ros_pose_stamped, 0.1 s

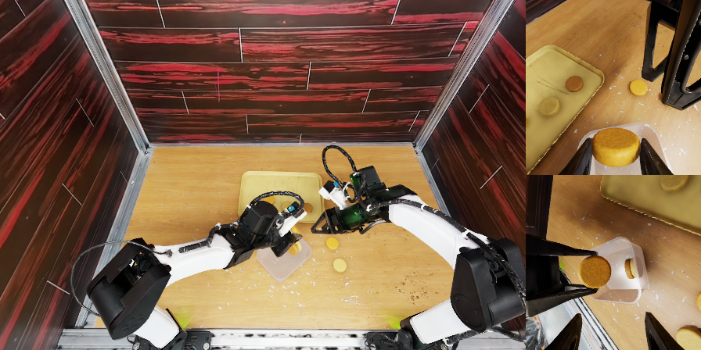R 273 -96 149, 2 71 -70, 37 -66 -66, 57. L 275 -21 128, 42 -69 -59, -85 -53 1, 41. Camera -116 57 885, 62 1 -78, 1 -100 -1
right_pose: {position: {x: 0.2726, y: -0.0964, z: 0.1486}, orientation: {x: -0.907, y: -0.170, z: -0.081, w: 0.377}}
right_gripper: {position: 0.0571}
left_pose: {position: {x: 0.2746, y: -0.0207, z: 0.1277}, orientation: {x: 0.778, y: -0.432, z: 0.396, w: 0.224}}
left_gripper: {position: 0.0408}

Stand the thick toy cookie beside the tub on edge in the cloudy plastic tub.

right_pose: {position: {x: 0.2455, y: -0.1335, z: 0.1173}, orientation: {x: -0.939, y: -0.207, z: -0.135, w: 0.238}}
right_gripper: {position: 0.0583}
left_pose: {position: {x: 0.2631, y: -0.0100, z: 0.1208}, orientation: {x: 0.844, y: -0.425, z: 0.286, w: 0.158}}
left_gripper: {position: 0.0339}
